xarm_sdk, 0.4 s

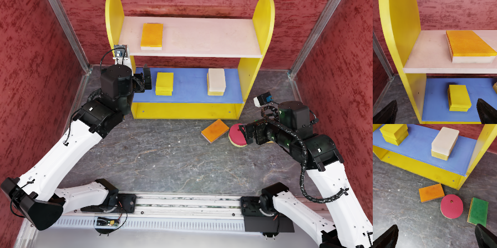R 210 -208 292, 70 33 -64, 43 -90 0, 90. L 335 198 404, 98 4 -21, 4 -100 -1, 91. Camera -191 22 923, 53 -1 -85, 2 -100 2
right.set_servo_cartesian([210.2, -208.1, 292.3, -179.7, -50.4, 25.0])
right.set_gripper_position(838)
left.set_servo_cartesian([334.8, 198.2, 403.9, -177.6, -77.6, -0.3])
left.set_gripper_position(844)

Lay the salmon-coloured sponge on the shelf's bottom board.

right.set_servo_cartesian([210.3, -208.0, 292.5, -179.7, -50.4, 25.0])
right.set_gripper_position(850)
left.set_servo_cartesian([338.6, 230.5, 351.3, -181.1, -76.0, 4.2])
left.set_gripper_position(850)
